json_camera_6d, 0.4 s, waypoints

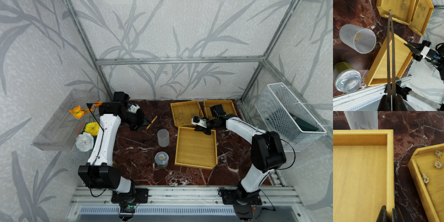R 195 118 897, -67 32 67, 14 -84 53, 9. L -95 65 722, 68 27 68, 64 -68 -36, 8. Camera 888, -3 -64 -76
{"right": {"position": [0.195, 0.118, 0.897], "rotation": [-0.729, -0.450, -0.517, 0.138, -0.835, 0.532], "gripper": 0.009}, "left": {"position": [-0.095, 0.065, 0.722], "rotation": [-0.368, -0.678, 0.636, 0.637, -0.682, -0.358], "gripper": 0.008}}

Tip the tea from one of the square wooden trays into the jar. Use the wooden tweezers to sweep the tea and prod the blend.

{"right": {"position": [0.187, 0.179, 0.926], "rotation": [-0.722, -0.485, -0.493, 0.078, -0.765, 0.639], "gripper": 0.000}, "left": {"position": [-0.095, 0.065, 0.722], "rotation": [-0.370, -0.676, 0.637, 0.637, -0.684, -0.357], "gripper": 0.000}}
